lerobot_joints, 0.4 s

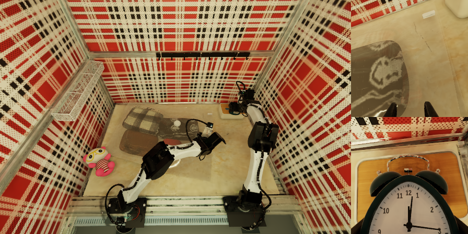R joints -10 135 119 -37 -4 -4, 599 -405 113, 61 -4 -79, -10 -99 -2, 85. L joints -61 131 101 -19 -45 -25, 379 -127 103, 83 -7 -55, -22 -96 -20, 31. Camera -119 54 892, 63 -1 -77, -1 -100 0
{"right_j1.pos": -10.1, "right_j2.pos": 134.7, "right_j3.pos": 119.5, "right_j4.pos": -36.8, "right_j5.pos": -4.3, "right_j6.pos": -3.5, "right_grip.pos": 93, "left_j1.pos": -61.2, "left_j2.pos": 131.0, "left_j3.pos": 100.7, "left_j4.pos": -18.8, "left_j5.pos": -45.0, "left_j6.pos": -25.1, "left_grip.pos": 33}

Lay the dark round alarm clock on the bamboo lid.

{"right_j1.pos": -9.8, "right_j2.pos": 137.4, "right_j3.pos": 123.0, "right_j4.pos": -33.4, "right_j5.pos": -3.0, "right_j6.pos": -3.0, "right_grip.pos": 48, "left_j1.pos": -62.3, "left_j2.pos": 137.5, "left_j3.pos": 108.6, "left_j4.pos": -22.3, "left_j5.pos": -46.8, "left_j6.pos": -26.8, "left_grip.pos": 32}
